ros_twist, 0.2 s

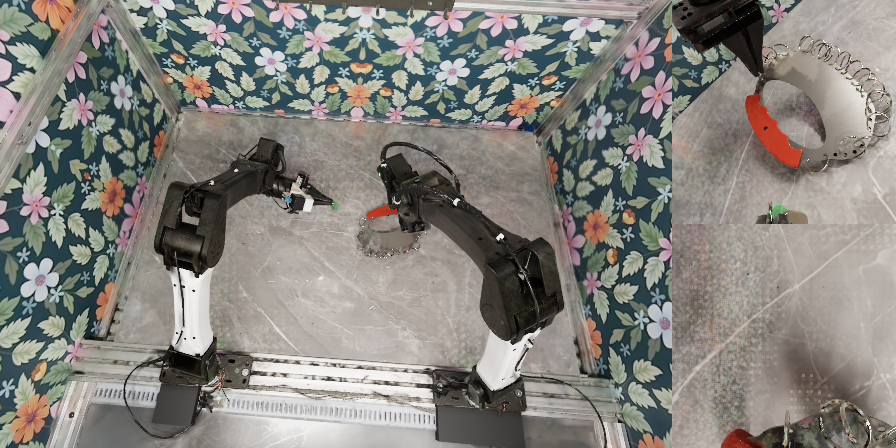R 387 -155 91, 29 -23 -93, -95 -21 -25, 1. L 407 64 102, -13 -96 -23, -75 25 -62, 3. Camera -2 16 884, 41 2 -91, 7 -100 0

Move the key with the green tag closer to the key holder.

right_twist: {linear: {x: -0.013, y: 0.019, z: 0.071}, angular: {x: -0.23, y: 0.02, z: 0.62}}
right_gripper: {position: 0.000}
left_twist: {linear: {x: -0.002, y: 0.029, z: 0.039}, angular: {x: -0.01, y: -0.01, z: 0.03}}
left_gripper: {position: 0.000}
